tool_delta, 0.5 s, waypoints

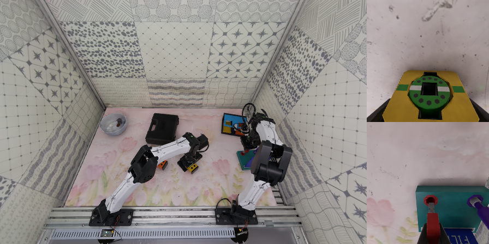R 375 786 438, 0 100 0, 100 0 8, 11. L 43 860 366, 1 100 -7, 75 4 66, 91. Camera 878, 0 78 63, 100 -1 0

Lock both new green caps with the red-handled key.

R500500500500500500489 L497503495498500501502
